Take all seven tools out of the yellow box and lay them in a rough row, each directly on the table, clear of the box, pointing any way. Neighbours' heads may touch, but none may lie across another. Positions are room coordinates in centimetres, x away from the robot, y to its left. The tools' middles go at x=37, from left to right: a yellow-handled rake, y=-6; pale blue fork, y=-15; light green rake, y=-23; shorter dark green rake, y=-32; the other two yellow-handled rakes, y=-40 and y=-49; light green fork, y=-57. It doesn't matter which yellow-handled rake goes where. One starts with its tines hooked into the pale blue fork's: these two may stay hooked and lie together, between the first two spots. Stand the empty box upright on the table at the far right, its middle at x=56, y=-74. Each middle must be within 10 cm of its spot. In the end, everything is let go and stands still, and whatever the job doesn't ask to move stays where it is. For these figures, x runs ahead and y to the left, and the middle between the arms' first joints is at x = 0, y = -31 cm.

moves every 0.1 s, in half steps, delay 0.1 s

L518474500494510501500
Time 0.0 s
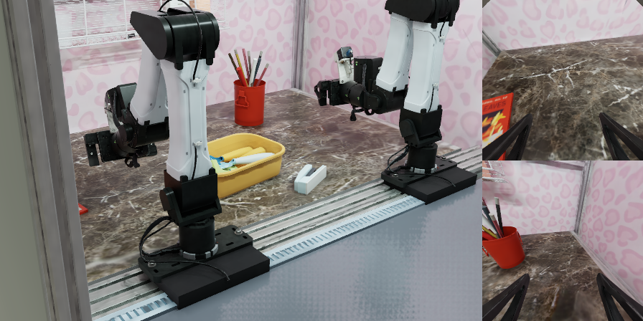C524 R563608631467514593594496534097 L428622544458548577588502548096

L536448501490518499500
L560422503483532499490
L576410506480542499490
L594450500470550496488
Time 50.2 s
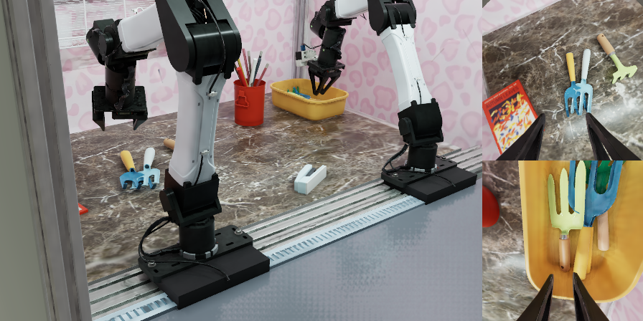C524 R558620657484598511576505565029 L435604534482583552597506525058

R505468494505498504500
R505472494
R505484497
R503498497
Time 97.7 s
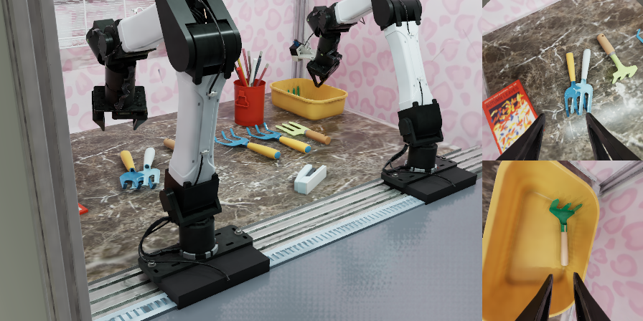C524 R561616671498586550559461570031 L435605534482583552597506525058

R498494499
R498494499
R500494497
R500496497
R500496497
R500496497
R500496497
R501496498
R496512515493502502500
R490526531486504504500
R484546547479504506495
R487584544468506504495
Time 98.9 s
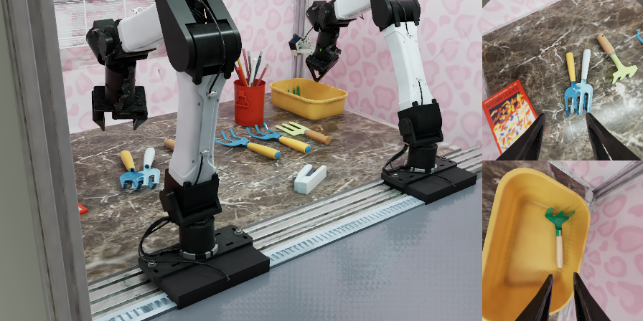C524 R559612676497585552561460569030 L435605534482583552597506525058

R490610528458504504495
R489612519456504503500
R492606509463504503500
R494602501472502503500
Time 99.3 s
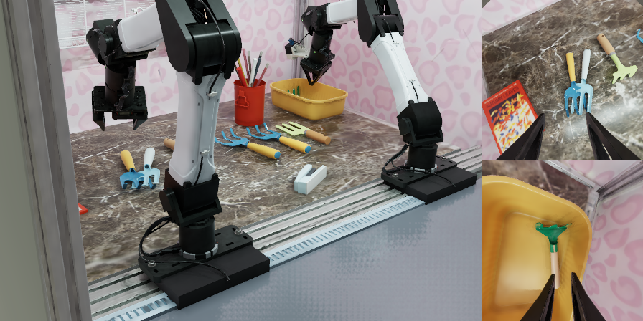C524 R557621688496590542563470571025 L435605534482583552597506525058

R499600492477502499500
R498594496482500500500
R496582499486500501500
R496570499489500501500
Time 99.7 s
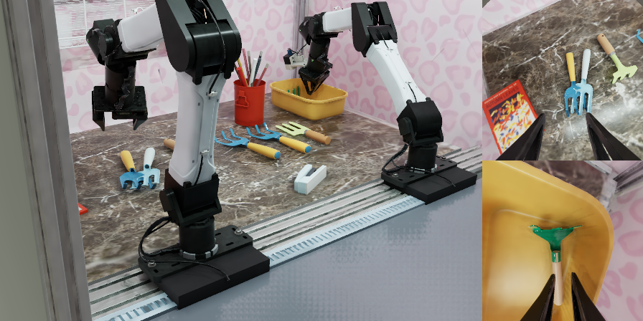C524 R557629688497593537564473572025 L435605534482583552597506525058

R497558497490500502500
R497548497493500502500
R497544497493500502500
R497546497493500502500
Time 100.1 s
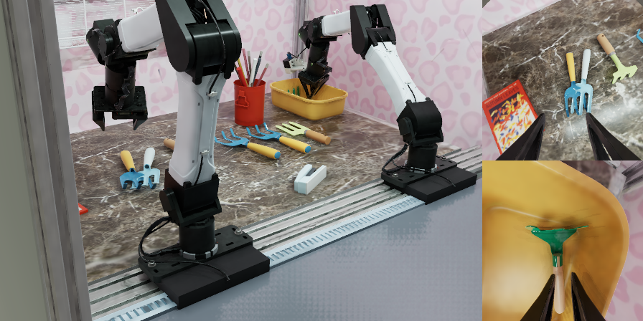C524 R557631688497593537563474573025 L435605534482583552597506525058

R499546494490500502500
R499546494490500502500
R499542494492500501500
R498528496
